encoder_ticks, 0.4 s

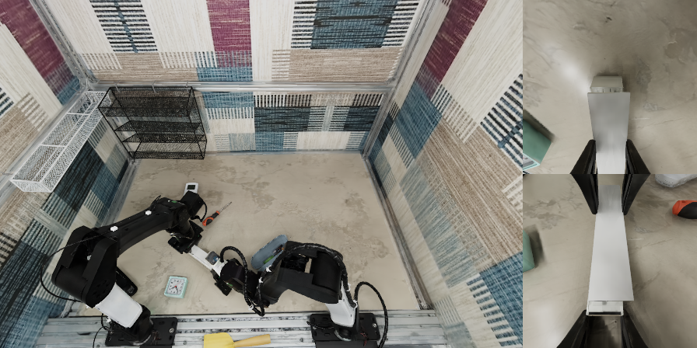R joints 72 113 38 42 15 8, 181 99 13, 49 68 -54, 81 -58 1, 28. L joints -25 94 59 -55 1 -79, 248 188 52, -2 -2 -100, 81 -58 -1, 27. Camera -114 -61 890, 64 0 -77, -2 -100 -1
2864,3333,2480,2522,2214,2138,28,1766,3116,2723,1420,2061,1147,27

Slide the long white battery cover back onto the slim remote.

2864,3333,2480,2522,2213,2138,10,1766,3114,2717,1420,2048,1143,16
